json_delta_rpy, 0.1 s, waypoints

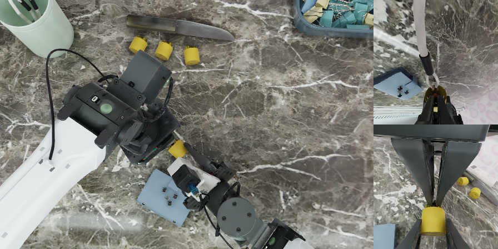R 277 -5 86, 72 60 -35, 69 -69 24, 31. L 303 24 101, -8 -38 -92, 62 -74 26, 8. Camera 225 4 768, 16 -2 -99, -1 -100 2

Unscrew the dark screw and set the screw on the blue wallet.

{"right": {"position": {"x": 0.6, "y": -0.4, "z": 0.7}, "rotation": {"roll": 0.5, "pitch": -0.3, "yaw": -0.4}, "grip": 0.00}, "left": {"position": {"x": -1.3, "y": 0.7, "z": 0.3}, "rotation": {"roll": 3.6, "pitch": 8.6, "yaw": 22.4}, "grip": 0.03}}
